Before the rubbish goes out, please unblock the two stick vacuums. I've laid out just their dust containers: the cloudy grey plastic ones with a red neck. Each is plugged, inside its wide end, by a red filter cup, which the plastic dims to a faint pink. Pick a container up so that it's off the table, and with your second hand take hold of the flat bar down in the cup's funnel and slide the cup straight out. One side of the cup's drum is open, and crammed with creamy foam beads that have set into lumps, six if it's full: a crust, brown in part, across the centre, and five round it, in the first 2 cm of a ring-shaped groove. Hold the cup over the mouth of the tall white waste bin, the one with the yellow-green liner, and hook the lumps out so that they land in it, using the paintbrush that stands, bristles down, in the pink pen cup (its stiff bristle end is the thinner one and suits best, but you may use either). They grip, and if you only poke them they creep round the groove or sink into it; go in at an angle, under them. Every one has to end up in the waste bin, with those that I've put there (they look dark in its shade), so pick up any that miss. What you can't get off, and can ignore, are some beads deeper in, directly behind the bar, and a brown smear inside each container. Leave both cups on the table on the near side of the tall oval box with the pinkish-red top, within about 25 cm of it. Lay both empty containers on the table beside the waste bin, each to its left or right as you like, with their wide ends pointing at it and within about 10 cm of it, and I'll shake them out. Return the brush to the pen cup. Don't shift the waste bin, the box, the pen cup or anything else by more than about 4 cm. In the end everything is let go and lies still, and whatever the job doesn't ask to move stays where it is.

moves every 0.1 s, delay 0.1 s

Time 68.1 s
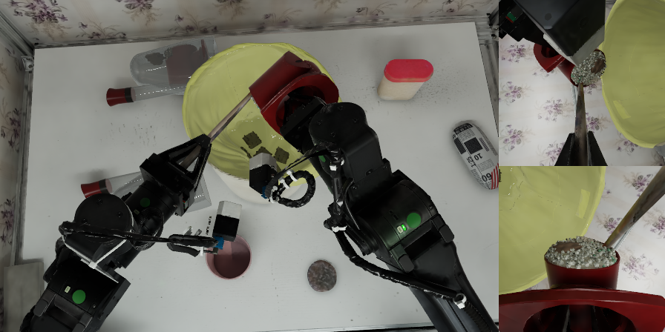C575 R508656319467551579442423526019 L477655302559517579487598488010

R511497505501503500490 L502511500497500502491
R512497506501504500490 L503512499497501503491
R514497507501504500490 L503512499497501503491
R515497508501505500490 L503513499497501503491
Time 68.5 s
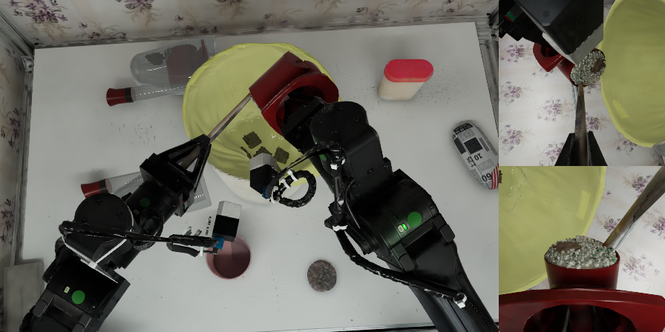C575 R508656319466552579442423526019 L477655302559518579487598487010

R519497509502506500490 L503512499497501502491
R521496510502506500490 L504512498497502502491
R520497510502506500490 L505510498498502502491
R519497509502506500490 L505509498498502501491
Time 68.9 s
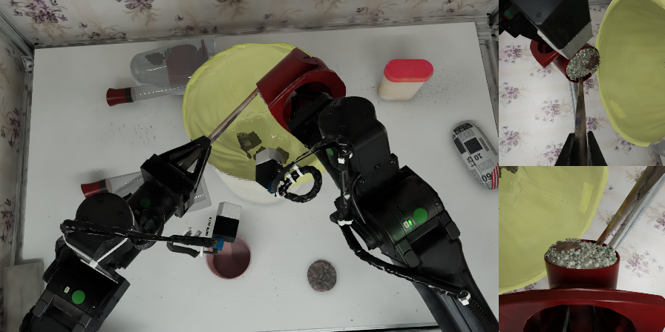C575 R511656321468552580443423527019 L477657302559520579486598486010

R517497508502505500490 L505508499
R517497508502505500490 L505507499
R517497507502505500490 L505507499
R517497507502505500490 L505506499
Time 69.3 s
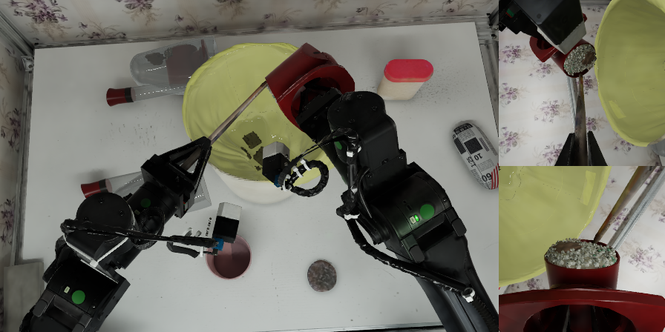C575 R515656323471552580444423529019 L477657302559520578486598486010

R514497506502505500490 L505506499
R511497505501504500490 L503505499
R509498504501503500490 L502504499
R509497503501503500490 L501503500
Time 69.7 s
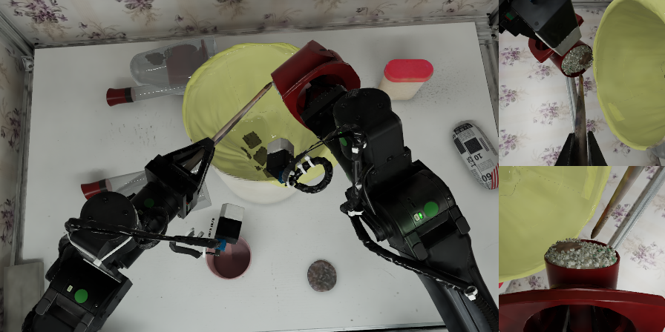C575 R516656323472551581444423530019 L478657302560521578485598485010

R509498504501503500490 L500503500
R508498503501503500490 L500503500
R507498503501503500490 L500503500
R504498502
